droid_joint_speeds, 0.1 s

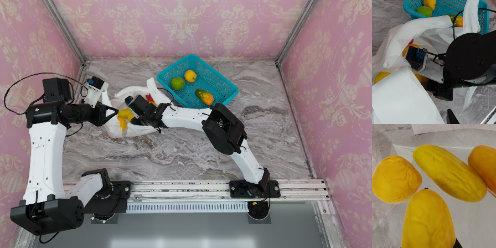R joints 61 127 97 -20 3 14, 284 192 75, 34 53 -78, 74 -66 -12, 34. L joints 11 56 64 -67 39 28, 228 239 260, 51 -54 -67, -54 -81 25, 25. Camera -164 -15 872, 48 -1 -88, -1 -100 1

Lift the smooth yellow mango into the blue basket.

[0.30, -0.71, -0.70, -0.06, 0.68, 0.40, 0.69, 0.00, 0.00, 0.00, 0.00, 0.00, 0.00, 0.81]
